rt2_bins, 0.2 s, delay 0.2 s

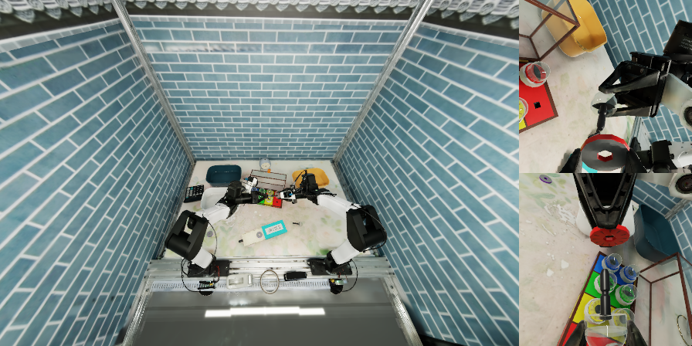R 334 -65 149, 16 89 -43, 86 8 50, 30. L 316 22 171, 25 -93 -26, -42 -35 84, 33. Camera -107 61 891, 63 -1 -77, -1 -100 1

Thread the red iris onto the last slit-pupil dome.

0 128 128 128 128 128 128 202 128 128 128 128 128 128 191
